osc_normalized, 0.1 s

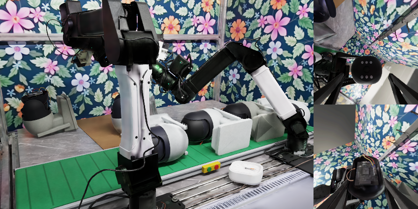R 419 110 343, 65 48 59, 75 -27 -60, 73. L 431 186 360, 46 -87 -20, 63 16 76, 96. Camera -436 544 411, 81 -51 -27, -53 -85 1

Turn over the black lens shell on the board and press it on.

[0.000, 0.000, 0.000, 0.000, 0.000, 0.000, -0.39, 0.002, -0.005, 0.004, 0.000, 0.000, 0.000, -1.00]
